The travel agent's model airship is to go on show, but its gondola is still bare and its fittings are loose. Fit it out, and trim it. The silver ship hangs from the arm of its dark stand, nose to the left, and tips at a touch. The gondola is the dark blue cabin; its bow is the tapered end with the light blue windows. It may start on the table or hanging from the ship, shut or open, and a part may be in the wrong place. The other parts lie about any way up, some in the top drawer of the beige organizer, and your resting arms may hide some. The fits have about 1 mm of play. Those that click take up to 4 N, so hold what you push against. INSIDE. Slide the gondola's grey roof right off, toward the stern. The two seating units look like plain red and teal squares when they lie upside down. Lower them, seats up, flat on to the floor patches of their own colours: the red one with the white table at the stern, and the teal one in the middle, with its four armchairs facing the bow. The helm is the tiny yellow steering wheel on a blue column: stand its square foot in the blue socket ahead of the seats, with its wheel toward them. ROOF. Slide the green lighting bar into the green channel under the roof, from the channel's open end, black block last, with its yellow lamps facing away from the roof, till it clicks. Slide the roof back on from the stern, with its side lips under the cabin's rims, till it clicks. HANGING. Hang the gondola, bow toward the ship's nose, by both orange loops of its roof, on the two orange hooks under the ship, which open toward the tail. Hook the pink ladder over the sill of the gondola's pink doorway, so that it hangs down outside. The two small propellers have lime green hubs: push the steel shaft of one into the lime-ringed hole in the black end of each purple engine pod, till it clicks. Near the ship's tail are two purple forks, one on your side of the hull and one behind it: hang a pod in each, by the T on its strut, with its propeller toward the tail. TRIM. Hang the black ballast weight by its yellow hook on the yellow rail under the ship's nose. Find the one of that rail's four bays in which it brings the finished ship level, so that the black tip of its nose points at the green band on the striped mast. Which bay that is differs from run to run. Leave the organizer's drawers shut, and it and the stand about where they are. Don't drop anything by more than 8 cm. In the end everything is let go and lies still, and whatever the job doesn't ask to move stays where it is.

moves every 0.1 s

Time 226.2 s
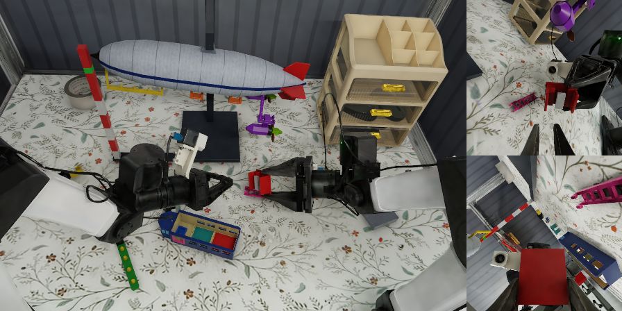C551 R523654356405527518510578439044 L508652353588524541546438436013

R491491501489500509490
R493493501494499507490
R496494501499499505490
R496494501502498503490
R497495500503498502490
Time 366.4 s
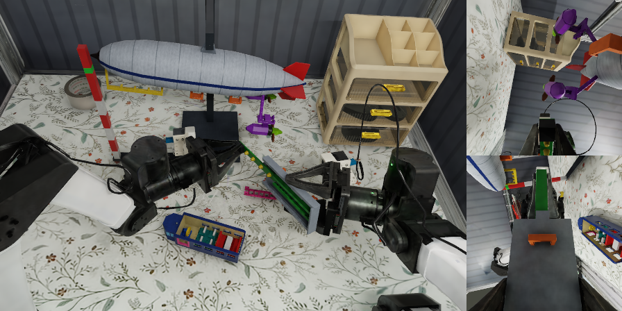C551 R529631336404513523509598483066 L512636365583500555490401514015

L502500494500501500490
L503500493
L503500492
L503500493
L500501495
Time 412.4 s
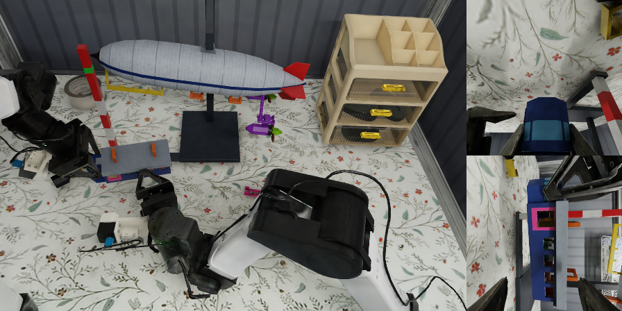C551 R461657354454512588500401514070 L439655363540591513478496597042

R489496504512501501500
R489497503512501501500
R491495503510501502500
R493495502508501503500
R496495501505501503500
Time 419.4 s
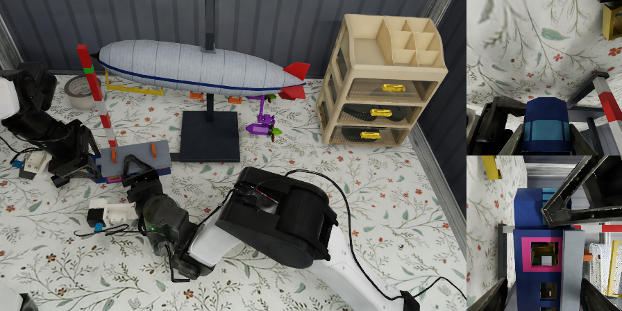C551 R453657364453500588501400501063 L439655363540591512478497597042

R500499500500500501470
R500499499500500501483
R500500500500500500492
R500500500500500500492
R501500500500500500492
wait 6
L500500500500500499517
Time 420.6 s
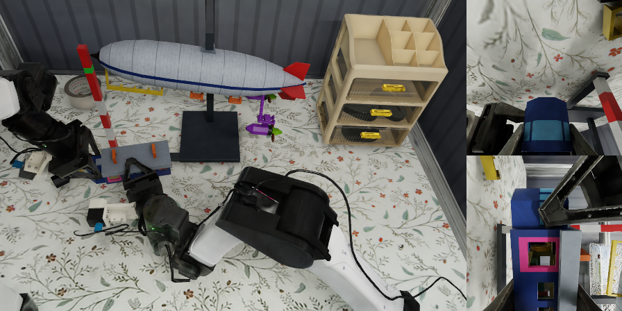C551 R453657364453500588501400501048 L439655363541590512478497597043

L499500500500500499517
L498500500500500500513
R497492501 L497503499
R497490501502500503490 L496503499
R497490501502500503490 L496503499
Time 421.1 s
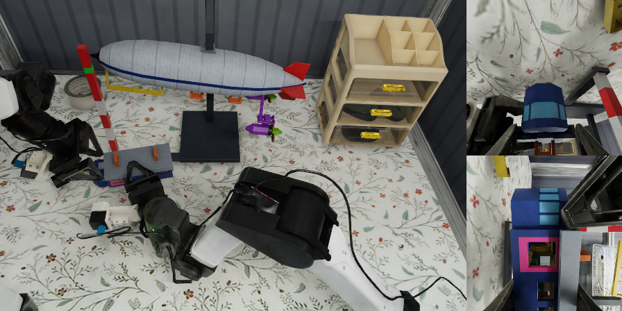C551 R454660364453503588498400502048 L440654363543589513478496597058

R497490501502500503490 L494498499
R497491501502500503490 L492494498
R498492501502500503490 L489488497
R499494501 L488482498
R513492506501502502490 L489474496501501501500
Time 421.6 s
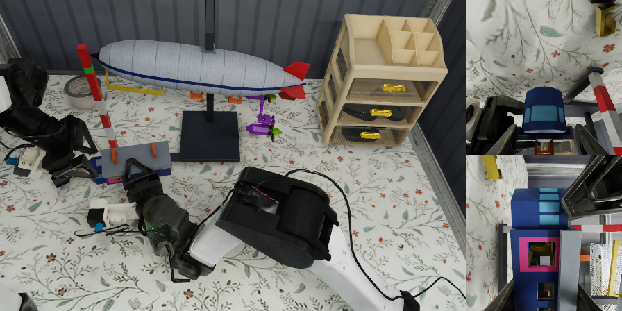C551 R453657364453500588501400501048 L437651363542590514477496597058

R526490512500503502490 L490469494501502500500
R530491513500504502490 L493473492501503500500
R537486517500505503490 L507472492504506496500
R539482517500505505490 L519473490507509493500
R533485512499504504490 L522476492508509492500
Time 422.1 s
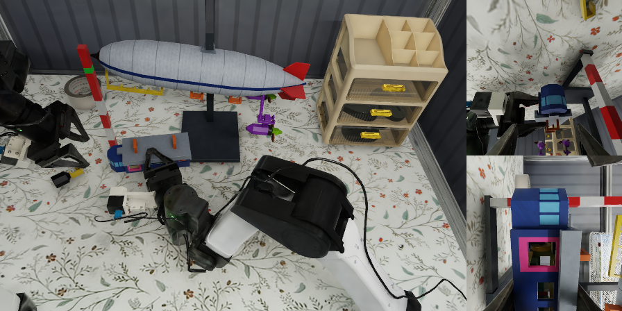C551 R464654370458500591502400501048 L437640362546587518481490598058

R534484513499504505490 L526474494510510491500
R535485514499504505490 L530474495511511490500
R532490511499503504490 L527479496510510491500
R535489513498503504490 L529477496511510490500
R537488513498503505490 L531475496513511489500
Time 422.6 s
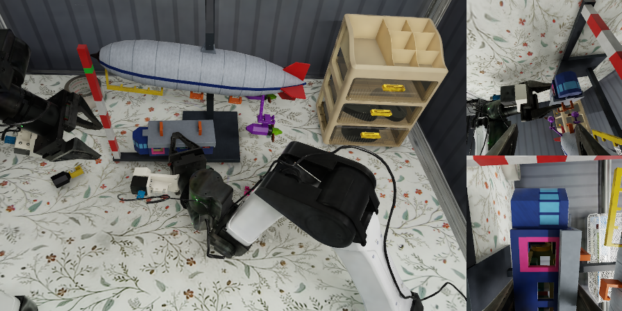C551 R477649377463498593506400501048 L447630360558578524490478597058

R530490509498502504490 L527480497511509491500
R531490511499503504490 L529477497512510490500
R531492511498502504490 L531475498513511489500
R525496506498501503490 L526481499511509490500
R524495507498502503490 L528478498512510489500
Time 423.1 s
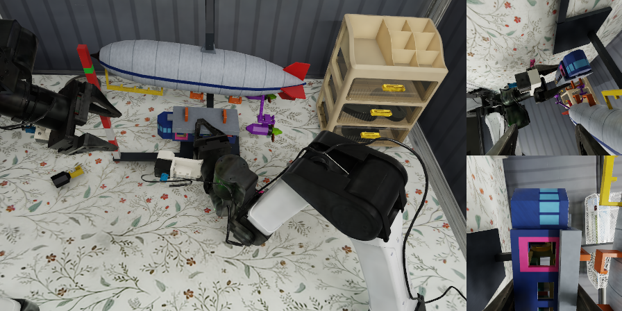C551 R489644383468497595510401500048 L457620358569567527498464593058

R519496505498501503490 L529477499513510489500
R515500503 L526479500512509491500
R514501502 L525479500512509491500
R513502502498501501490 L521481501510507492500
R512503501 L520483501509506492500
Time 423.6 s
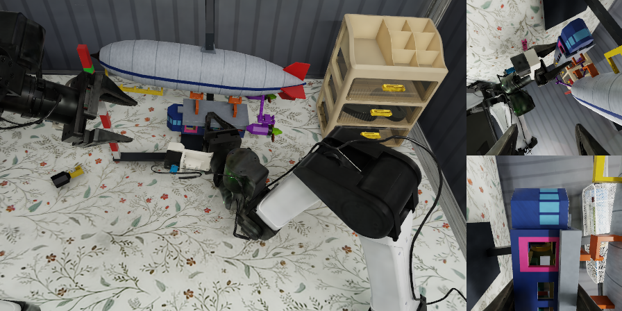C551 R493642385469496595513401500048 L466612357578556528504451587058

R511502500 L518486500508506493500
R510502500 L515488501507505494500
R509502499 L511491502505503495500
R509502500497501501490 L508495502503502496500
R510503500497501501490 L506497502502501497500
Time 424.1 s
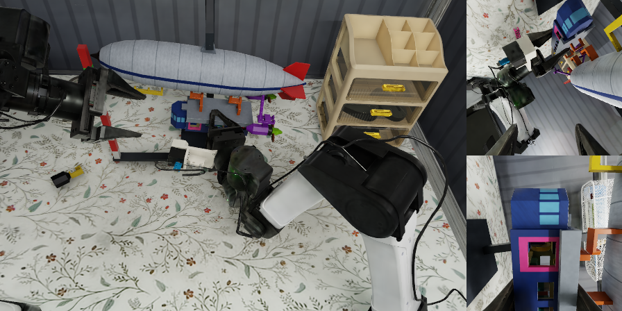C551 R495640386470495595514401500048 L469609357582550527505446584058

R512503501497501501490 L504498502
R514505502497501500490 L504499502
R513506502497501499490 L504499502
R509507500497500499490 L503499501
R506507498497500499490 L502499501
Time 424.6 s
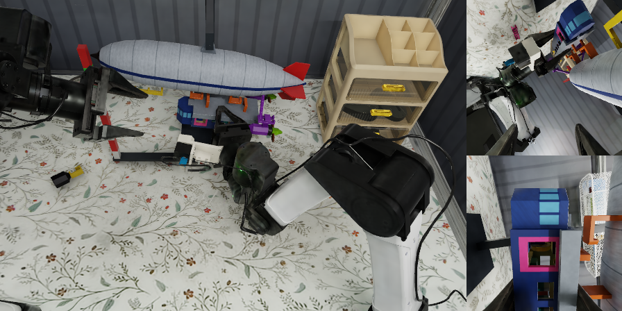C551 R498639387472495596515401499048 L470608357583549527505445583058

R504507497496500499490
R504507497497500499490
R504507497497500499490
R504508497497500499490
R503507498497500500490
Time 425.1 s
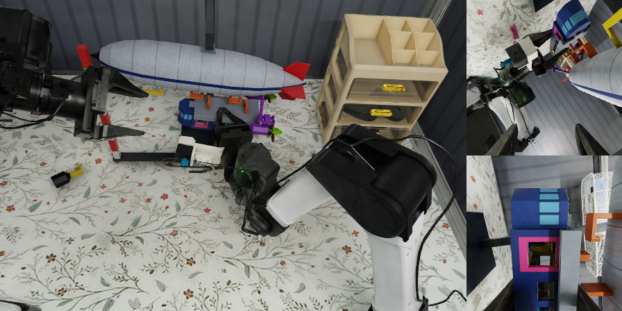C551 R499640387472496596514401501048 L471608357583548528505445583058

R502504499
R501502500
hold
hold
hold
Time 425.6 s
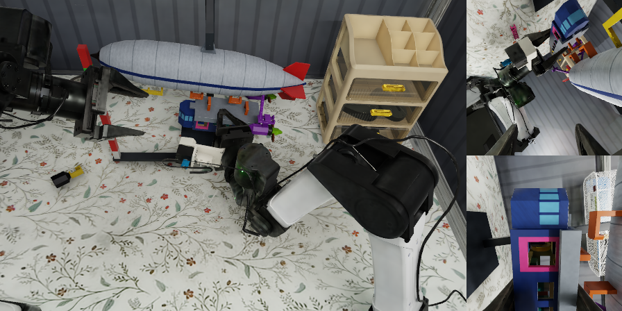C551 R499641386471498596515401502048 L471608357583548527505445583058

R500497500
R499493500
R497490500
R496487501
R495487501
R494486502
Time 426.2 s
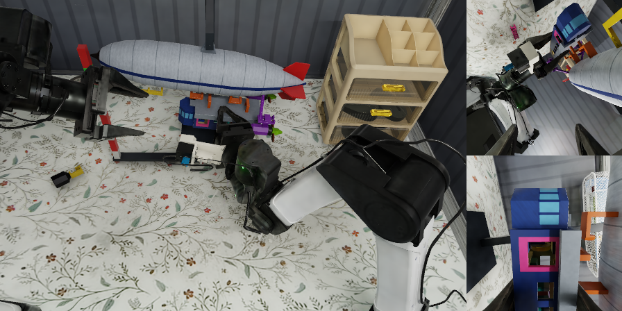C551 R499638386471499596514401503048 L471608357583548527505445583058

R494488502
R495489503
R496492502
R496493502
R496492502
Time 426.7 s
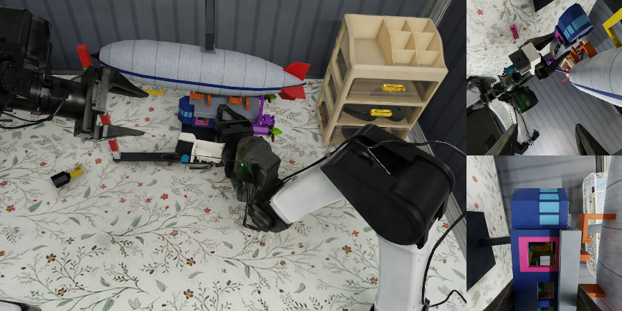C551 R499638386471500596513401504048 L471608357583548527505445583058

R496491502
R496492501
R497495500
R498498499
hold
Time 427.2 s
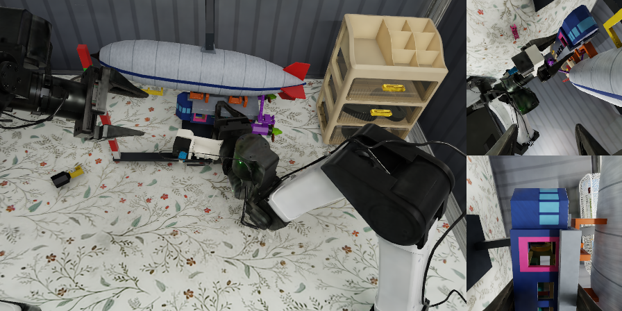C551 R498636387472498596515401502048 L471608357583548527505445583058

hold
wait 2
R499499500
R498498499
R499499499
hold
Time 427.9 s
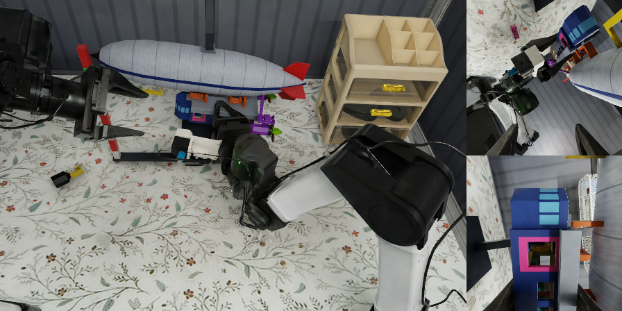C551 R497635387472498596515401502048 L471608357583548527505445583058

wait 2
R499500500
R497500500
R496500500
R495500500
R496501500
R497501500
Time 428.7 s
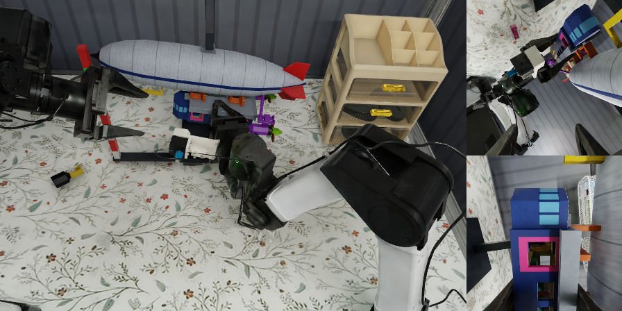C551 R496635386472498596515401502048 L471608357583548527505445583058

R498501500
R498501500
R498502500
R499502500
R499502501
R499502501
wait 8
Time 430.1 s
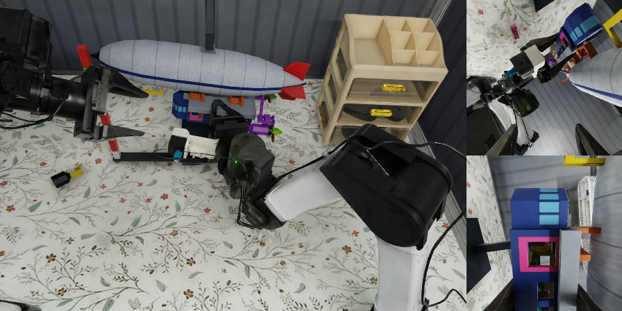C551 R496635387472498596515401502048 L471608357583548527505445583058

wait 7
R499501499
R496501499
R494501499
R492500499
R492499500
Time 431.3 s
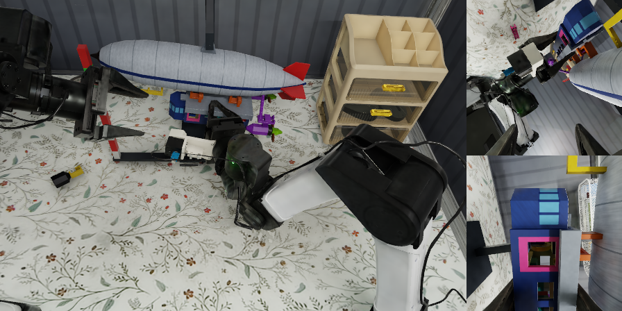C551 R494635386471497596515401502048 L471608357583548527505445583058

R493499500
R496500500
R498502500
R500502500
R500502500
hold
R499502500
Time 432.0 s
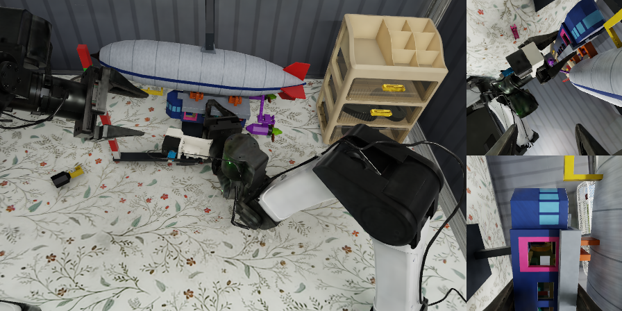C551 R493634386471497596515401501048 L471608357583548527505445583058

R499502500
R499502500
R499502500
R500502500
hold
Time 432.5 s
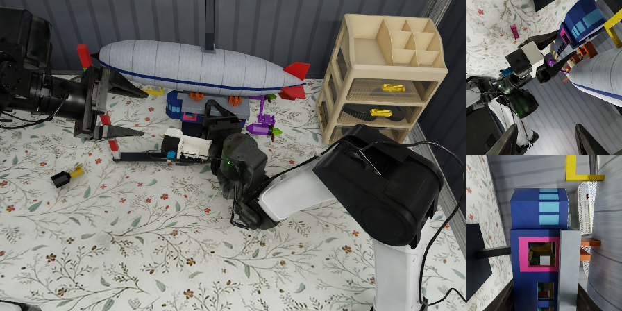C551 R493635386472497596515401502048 L471608357583548527505445583058

hold
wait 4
R500501500
R500503500
R499505500
R499507500
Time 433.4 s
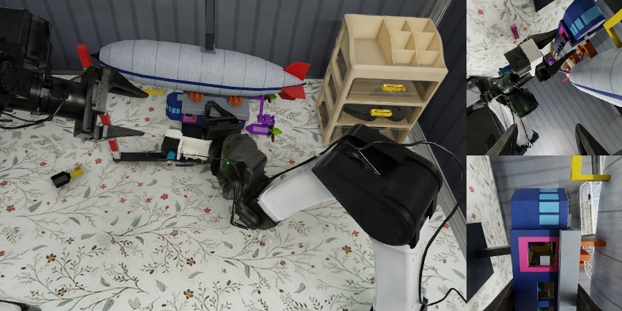C551 R493636386472498596514401503048 L471608357583548527505445583058

R499505500
hold
hold
hold
R500501500500500500525
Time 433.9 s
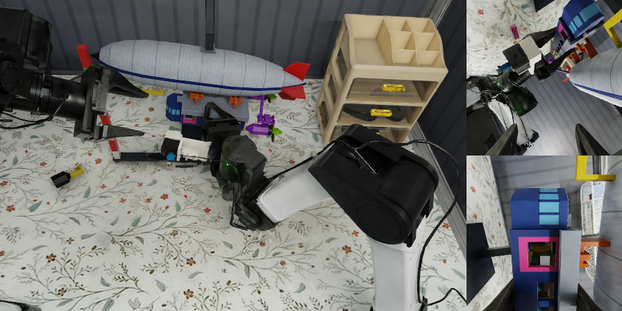C551 R493636386472498596514401502051 L471608357583548527505445583058

R500501500500500500525
R500501500500500499517
R501506499
R501509499498500497500
R501510499497500497500
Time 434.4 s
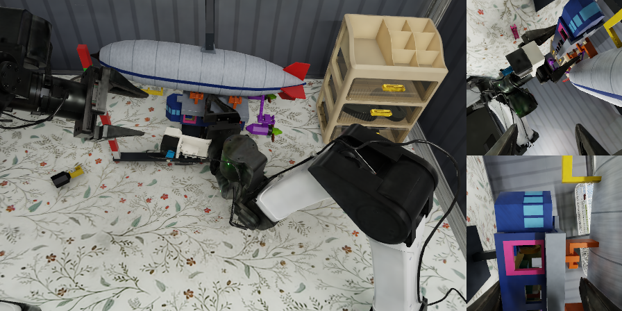C551 R492634387472495596517401500071 L471608357583548527505445583058

R501509499497500497500
R501509499497500497500
R501508499498500497500
R501506499
R501505500
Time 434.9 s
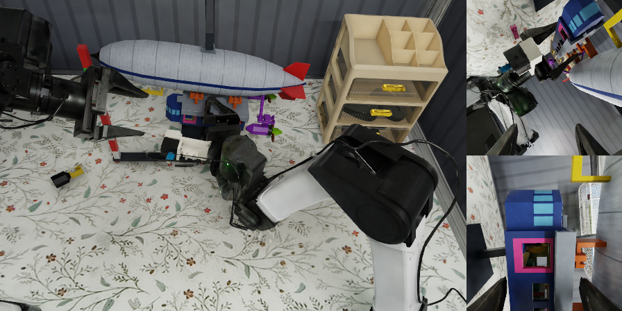C551 R492636386472497596514401501071 L471608357583548527505445583058

R501503500
hold
hold
hold
hold
hold
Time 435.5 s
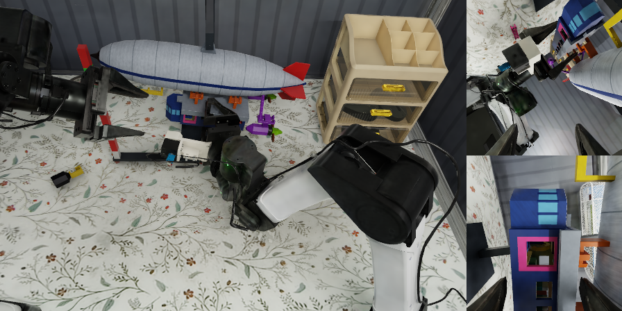C551 R493636386472498596514401502071 L471608357583548527505445583058

R502500494 L505504497507504502474
R504501488 L509509494514508505474
R505500482 L513512492520511507485
R506492478502500503500 L513511494524512507500
R513490472499500504500 L512511497527512507500
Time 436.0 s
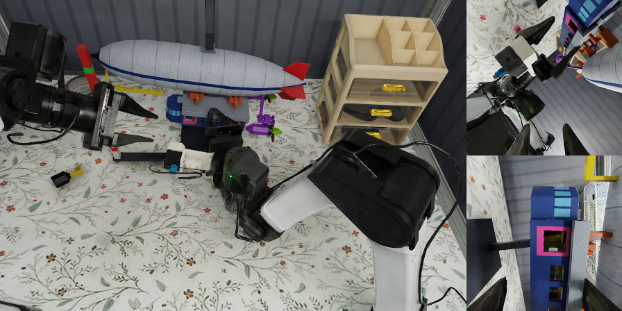C551 R494640381471500596512401504072 L475613352584549524517435574032

R519489467497501504500 L512511499528513507500
R529488469493503506500 L511510501527512507500
R536486475490504508500 L510509502526511506500
R537487481488505509500 L508508503524509506500
R538492482486505509500 L507507503523509505500
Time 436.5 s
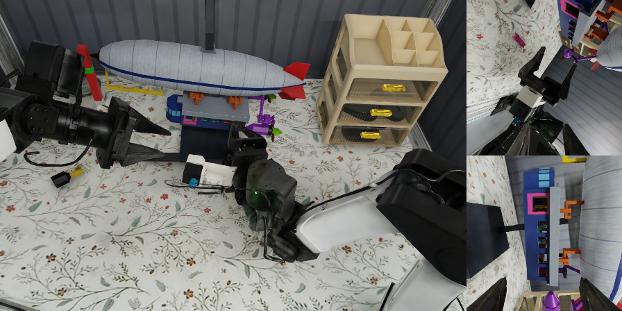C551 R505636369472508596516402512072 L480618349584550524532421553032

R539499482484505508500 L507506503523509505500
R541505482483505506500 L507507503522509505500
R543507481482505505500 L508508503522509505500
R542508480481504505500 L508508503522509505500
R540510479481503504500 L508508504522509504500
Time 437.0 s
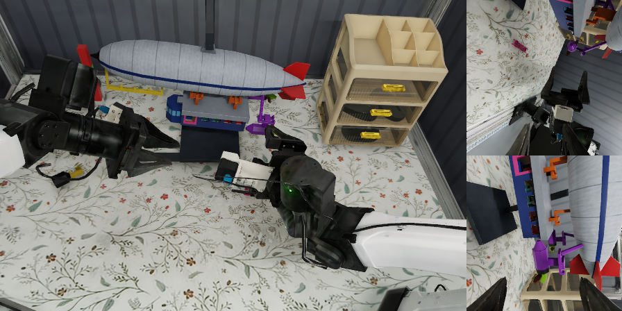C551 R521632362477521595525407526072 L483623347584550523541415533032

R540512477480503504500 L508508504522509504500
R540515475479503503500 L508509505523509504500
R539516475478502503500 L508508505523509504500
R526515482483501502500 L510511506525511504500
R512512489488500501500 L512513507527512505500
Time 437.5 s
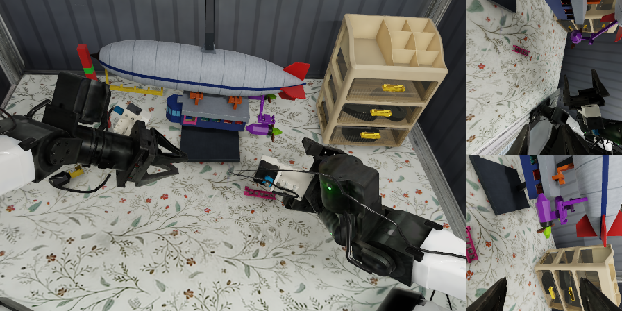C551 R536634354480538591530414542072 L487628345584549522549413509032

R501506495493499502500 L513516508529513505500
R499498498497499503500 L514520510529514505500
R498492500499500504500 L514522512529514506500
R499489501500501505500 L515523513530514506500
R499488502501501505500 L516522514531514505500
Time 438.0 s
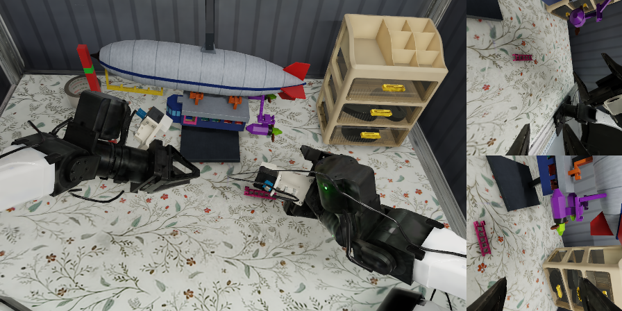C551 R536636353479543588529417548072 L492637345585549521553419477032

R500492501502501503500 L516521515531515505500
R500496500 L516521517531515505500
L516521518531515504500
L516522517531515504500
L516523517531515504500
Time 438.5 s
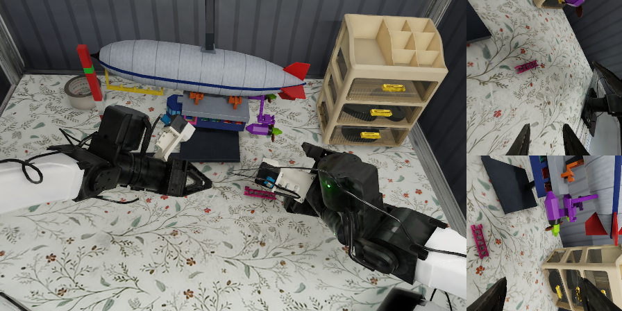C551 R536635353479542588531417547072 L497647347585549519550433445032

L517522518531515504500
L517522519531515504500
L516522520531515504500
L516521520531515503500
L516519522531516503500
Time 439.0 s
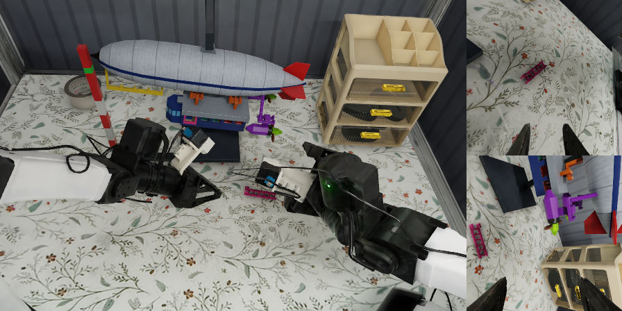C551 R536635353480542589531417546072 L502658350585550516542453423032

L517516523532516502500
L514507521526512501500
L514504520525511500500
L514503519523510500500
L514507519522510500500
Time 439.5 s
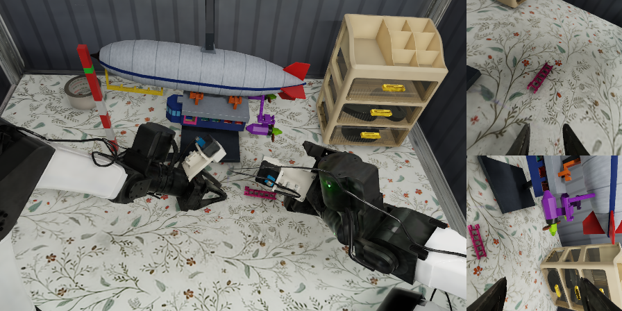C551 R536634353480541589532417546072 L505666354586549515529477407032

L510506515517507500500
L509505514515507500500
L509502513514506500500
L509503514514506500500
L508505512513506500500
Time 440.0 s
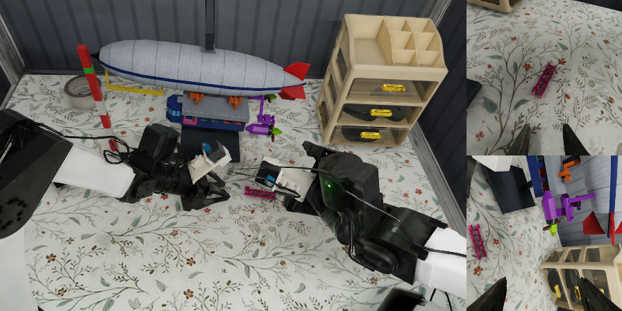C551 R536634353480541589531417546072 L507668356586549515523488403032

L508506512512506500500
L509506512512506500500
L508504511510505499500
L507501509508503499500
L506499508506502498500
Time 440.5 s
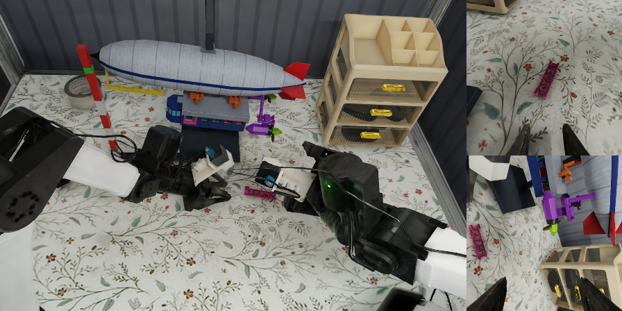C551 R536635353480541589531417546072 L508671358586549514518497402032

L505499507505502498500
L505499507505502498500
L505500506504501499500
L504500505503501499500
L502499503
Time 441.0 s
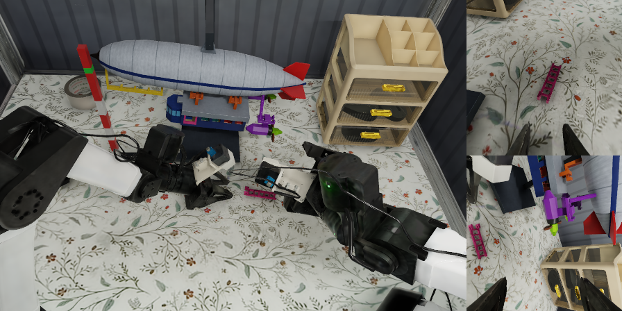C551 R536635353480541589531417546072 L509671359587548515517500402032

L502499502
hold
hold
hold
hold
L506503500
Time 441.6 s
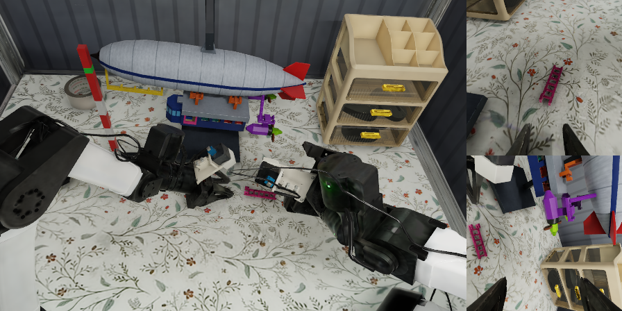C551 R536635353480541589531417546072 L509671360587547516517501401032

L511505501501500500500
L514507502
L510505503
L507503505
L505502507501497501500
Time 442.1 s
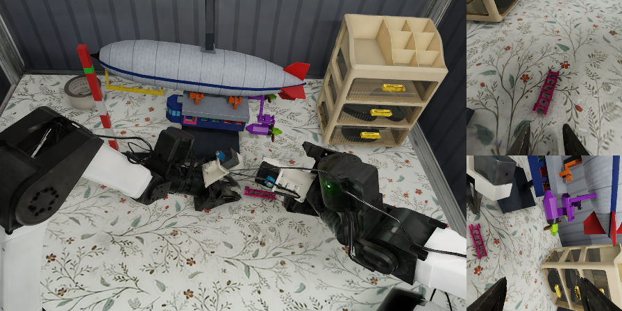C551 R536635353480541589531417546072 L514673359588546514514502401032

L506503507501497501500
L507504506
L507505505
L506505505500497501500
L503503505500497501500
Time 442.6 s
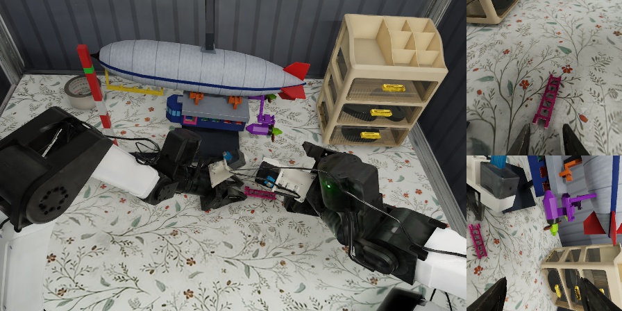C551 R536635353480541589531417546072 L517674360587547514514504401032

L500502504500497501500
L499501504499497500500
L499501504499497500500
L499501504499497500500
L498502503499497501500
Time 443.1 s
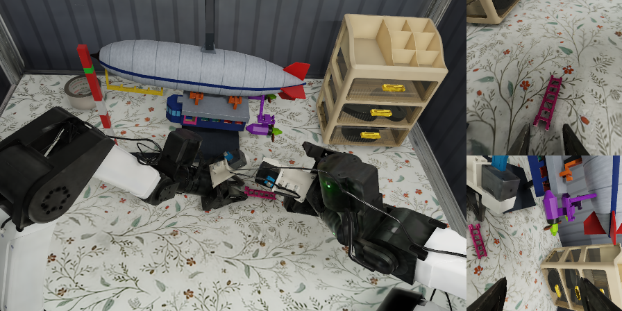C551 R536635353480541589531417546072 L517674360587546514514504401032

L498501503
L499501502
hold
hold
hold
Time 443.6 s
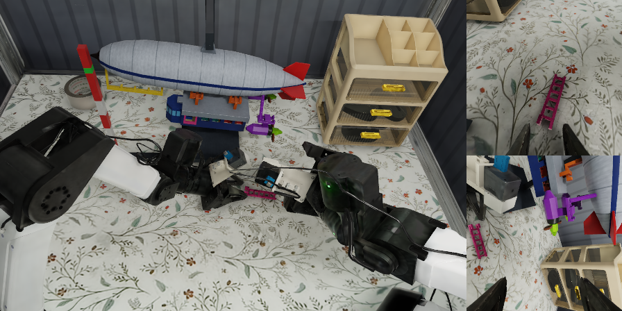C551 R536635353480541589531417546072 L517675361587547516517503401032

hold
L502501500
L505503501
L505503501
L506505500
L506505500
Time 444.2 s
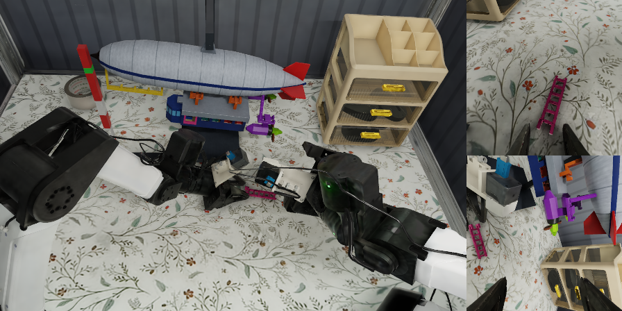C551 R536635353480541589531417546072 L518676362587547516516503401032

L506504501
L504502501
L502500501
hold
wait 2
L502499501
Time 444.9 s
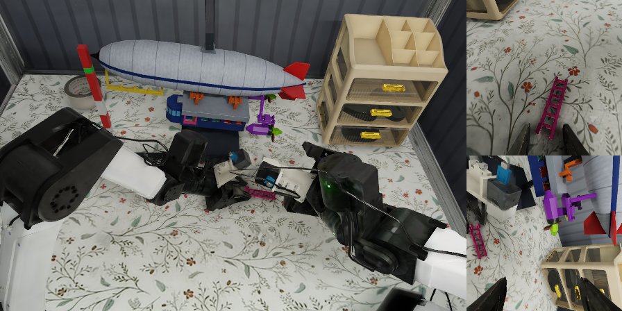C551 R536635353480541589531417546072 L520676362587547516517503401032

L502499501
hold
hold
hold
hold
L500501500500500500477
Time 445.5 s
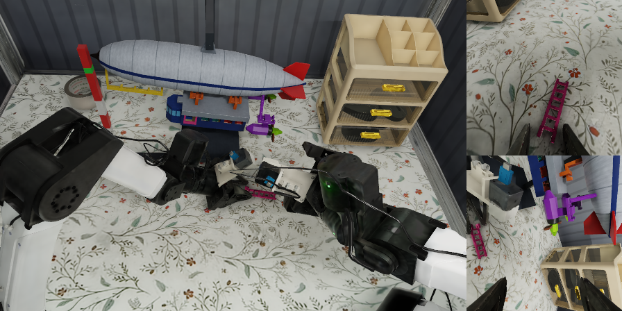C551 R536635353480541589531417546072 L520676362587547516516503401026

L500501499500500500477
L500501500500500500488
L500501500500500500491
L500501499500500500491
L499501499500500500491
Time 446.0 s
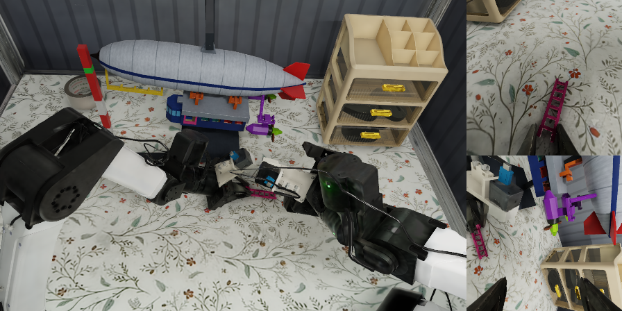C551 R536635353480541589531417546072 L520676362587547516516504401018

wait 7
L499502499
hold
hold
hold
L498497496
L497493493
L497490490
L496487486
